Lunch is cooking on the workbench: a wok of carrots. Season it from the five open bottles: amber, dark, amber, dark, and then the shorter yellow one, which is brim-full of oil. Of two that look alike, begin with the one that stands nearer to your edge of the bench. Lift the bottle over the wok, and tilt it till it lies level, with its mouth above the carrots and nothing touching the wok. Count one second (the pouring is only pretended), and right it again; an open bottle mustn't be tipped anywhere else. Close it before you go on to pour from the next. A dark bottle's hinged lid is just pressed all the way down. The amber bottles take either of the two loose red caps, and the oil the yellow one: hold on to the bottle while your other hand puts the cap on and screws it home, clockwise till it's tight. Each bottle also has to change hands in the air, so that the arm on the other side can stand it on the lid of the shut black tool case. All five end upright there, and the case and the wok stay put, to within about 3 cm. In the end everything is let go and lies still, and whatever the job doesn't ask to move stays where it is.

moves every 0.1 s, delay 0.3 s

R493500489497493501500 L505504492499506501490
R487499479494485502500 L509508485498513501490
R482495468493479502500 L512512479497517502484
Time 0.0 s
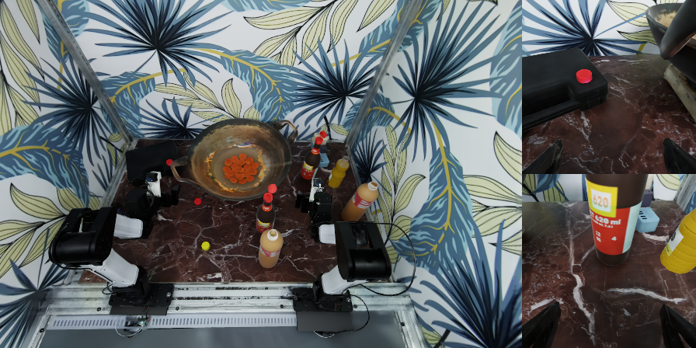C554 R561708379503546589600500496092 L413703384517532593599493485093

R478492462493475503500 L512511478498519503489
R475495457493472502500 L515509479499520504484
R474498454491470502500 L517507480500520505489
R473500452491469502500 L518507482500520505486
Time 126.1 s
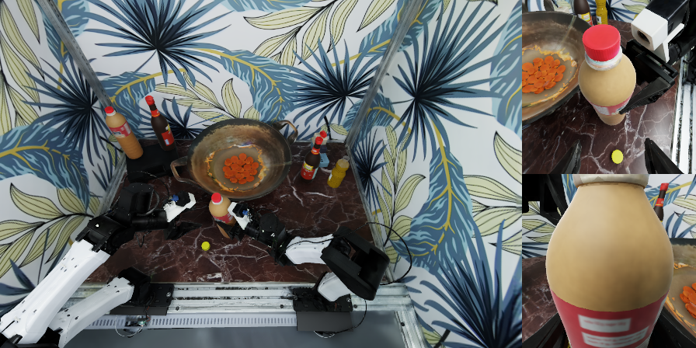C554 R474677340412506547547495588066 L458668330577553535541501409058

R485469498499485504490 L501492506506500484500
R489484494498488502490 L503491507508500480514
R492496491497491500490 L504492509509500478514
R494502491497493499490 L504493507506500480508
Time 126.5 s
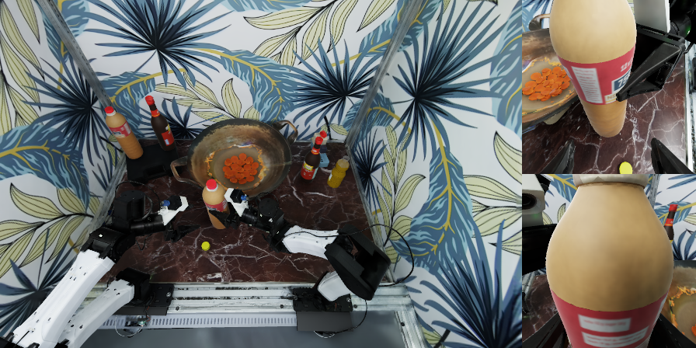C554 R469665343407499537537498593066 L456671332583539539541505409070

R495500492497494500490 L505487505506501479509
R496497493498495501490 L505482503506501478508
R496496493499495501490 L504486501504501481500
R497495495499496501490 L502486500501501483500
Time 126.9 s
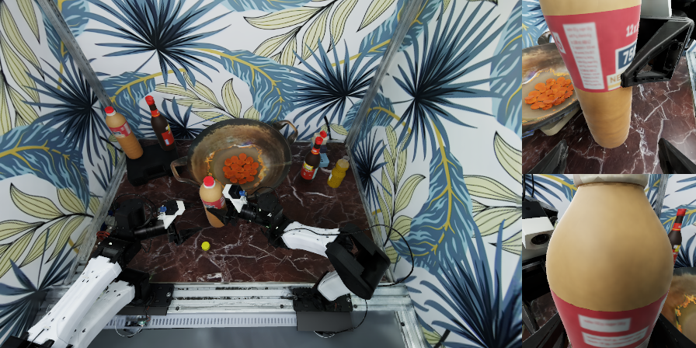C554 R468663343405500532532499595066 L456675334587525542542507409085

R497496496 L501485500499500485500
R499497498 L499490499496500485500
L499495499495500486500
L499494499494500488500
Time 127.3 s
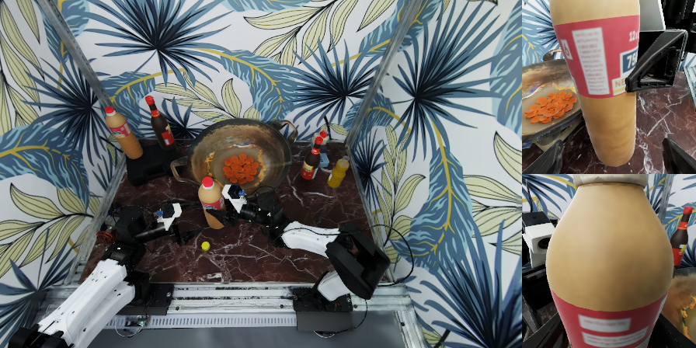C554 R467663342404500529529501596066 L457675335590510542542508409091

L499491499495500490500
L499487499496500492500
L499490499496500494500
L499493499495500495500
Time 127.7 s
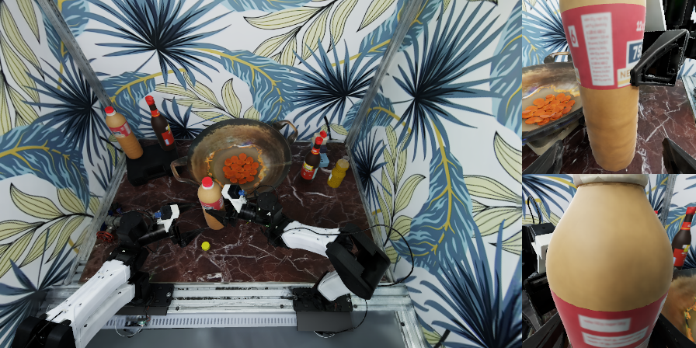C554 R467662342404500528528502596066 L457676335591504542542504409091

L499495499494500495500
L500495499495500495500
L500497499495500496500
L500499500496500497500
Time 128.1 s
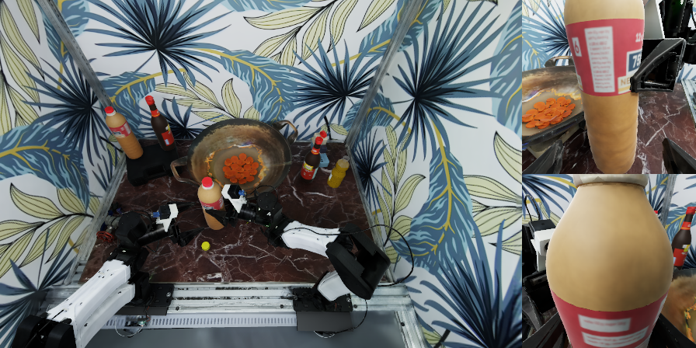C554 R467662342404500528528502596066 L457675335591501542542503409091

L500500500497500499500
hold
hold
hold
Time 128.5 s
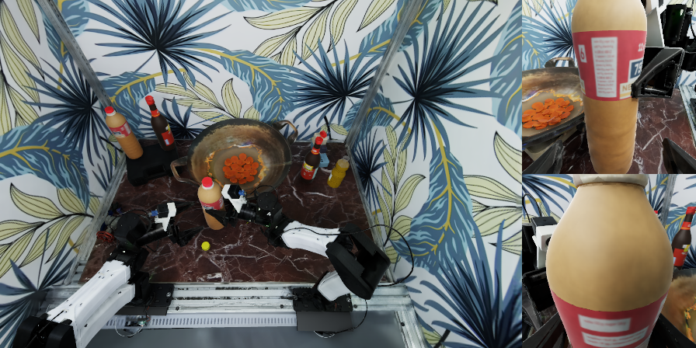C554 R467662342404500528528502596066 L457673335591499542542499409091

hold
hold
hold
hold
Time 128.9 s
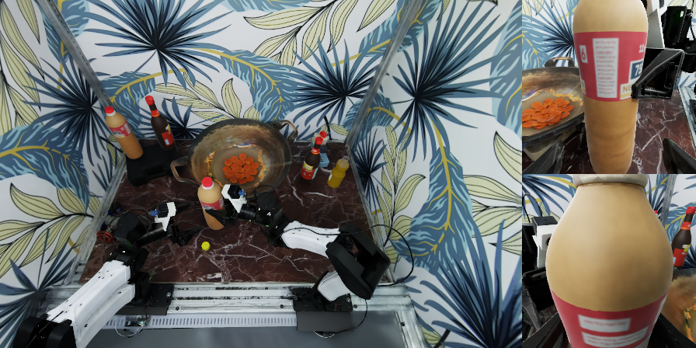C554 R467662342404500528528502596066 L457673335591499542542498409091

hold
hold
hold
hold
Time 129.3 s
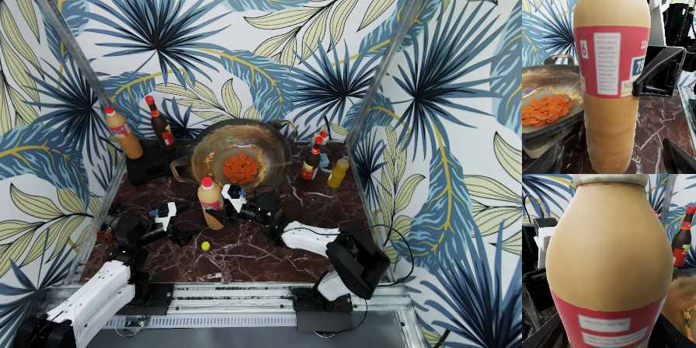C554 R467662342404500528528502596066 L457674335591500542542497409091

L511495508503499499500
L522492517504497499500
L531493520504497499500
L532492522505497499500
L525489520506496499500
L520486517507496498500
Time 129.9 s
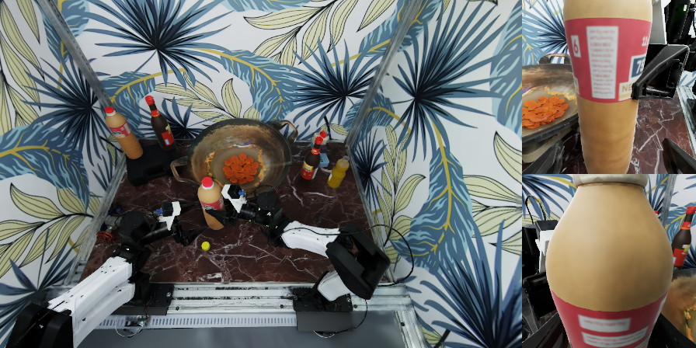C554 R467662342404500528528502596066 L462676336592502540540495408091

L511485512507496498500
L505488508506497498500
L501490505505497498500
L502491504504498498500
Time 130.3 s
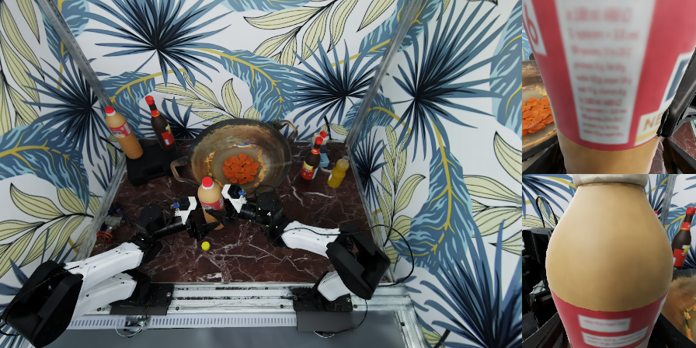C554 R467662342404500528528502596066 L470677340592504540540495408091

L502492503503498498460
L502493503503499499460
L502494502503499499460
L502495500502501499460
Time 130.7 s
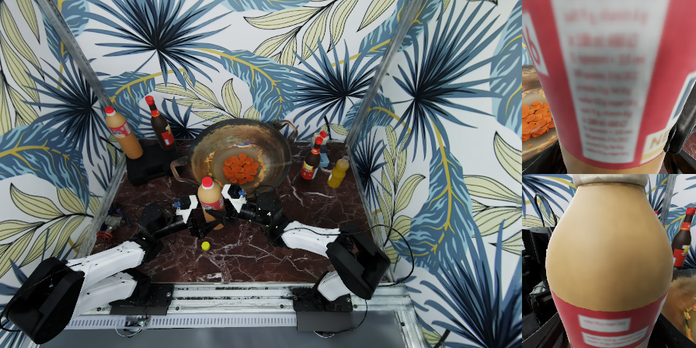C554 R467662342404500528528502596066 L470676341591503541541497409082

L502495500502500499460
L501496500502501499460
R499501501500501500527 L501496500
R499502500500501500527 L501496500
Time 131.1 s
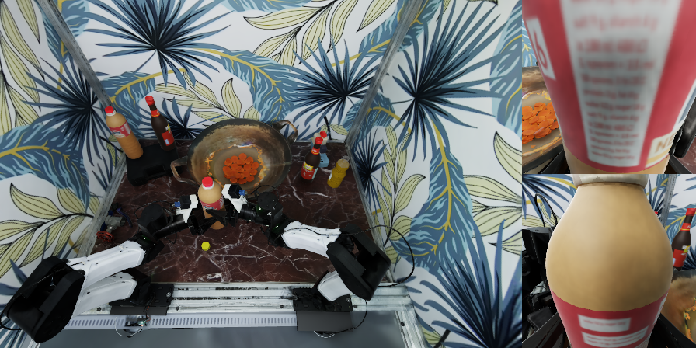C554 R467662342404499528528501596066 L471675342590502543543498410067

R499502500500501500523 L500496500
R499506499 L499495500
R499508498 L499496500
R499508498 L499496500
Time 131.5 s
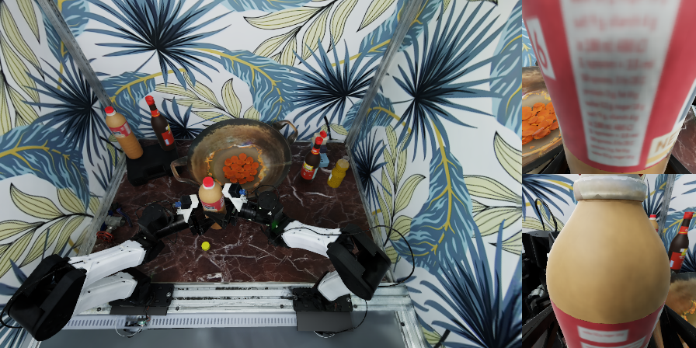C554 R467660342404498528528500596091 L471675342591502542542498409067

R514509494498499498500 L499497500
R529510490497499498500 L500497499
R538510487497498498500 L500498499
R542508493498501498500 L485502501499496500490
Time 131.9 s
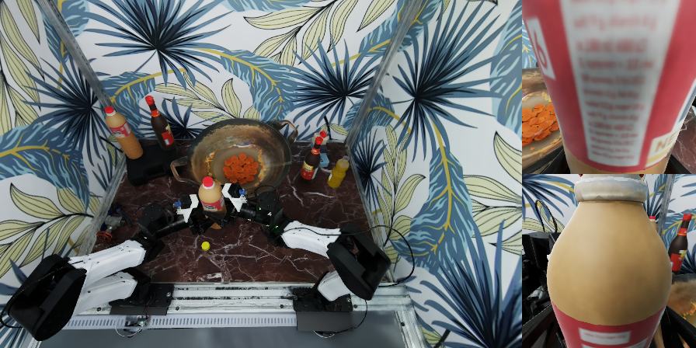C554 R467660342404497529529500596091 L471675342591502542542498409067

R541512497497502498500 L470505503497491501490
R542518500496504497500 L458510504495488502490
R529519499495502497500 L468520501492491503490
R527519504495504497500 L470528500489492504490
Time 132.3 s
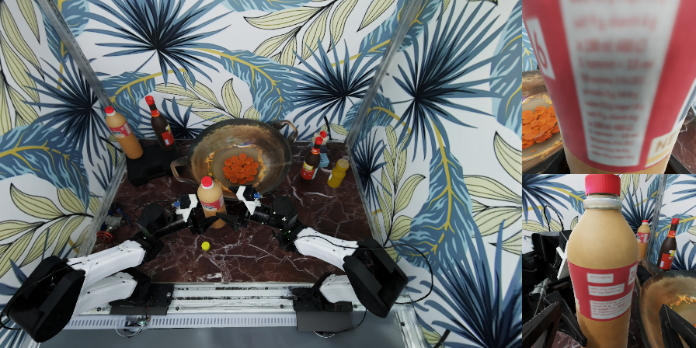C554 R479658340405495532532498595091 L469673343590499544544500410067

R529521510495506497500 L468530500487491503490
R538524516495510497500 L459527501489488502490
R531520512495508498500 L469523500490491501490
R529517512496508499500 L472523501490491501490
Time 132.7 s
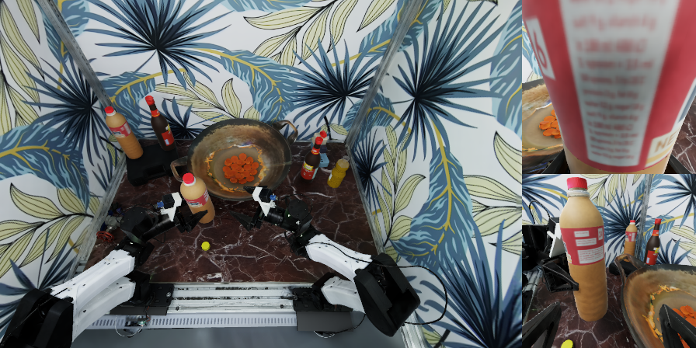C554 R490660342408494539539498592091 L458670344584497554555502416067

R531516513497509499500 L471522503490491500490
R537518517498511499500 L464521506491487500490
R530514513498509499500 L472519504492490499490
R529513512499508500500 L475519505492491499490
